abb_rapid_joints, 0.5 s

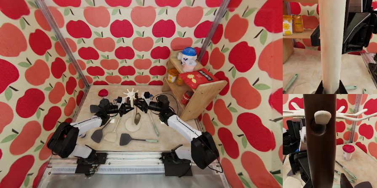R joints 27 74 47 25 -45 -1, 288 -19 316, 30 95 -3, 96 -30 -2, 33. L joints -25 84 39 45 56 -3, 280 14 262, 14 -99 0, -99 -14 4, 18. Camera -129 -48 903, 64 -1 -77, -1 -100 0
T_ROB_R: MoveAbsJ [26.7,74.2,46.6,24.9,-44.6,-0.9], vmax, fine, tool0;
T_ROB_R: g_MoveTo 32.7;
T_ROB_L: MoveAbsJ [-24.6,84.4,39.3,45.1,55.8,-3.3], vmax, fine, tool0;
T_ROB_L: g_MoveTo 18.2;

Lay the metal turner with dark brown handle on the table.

T_ROB_R: MoveAbsJ [26.6,73.4,46.0,26.0,-44.8,-0.8], vmax, fine, tool0;
T_ROB_R: g_MoveTo 33.8;
T_ROB_L: g_MoveTo 13.1;
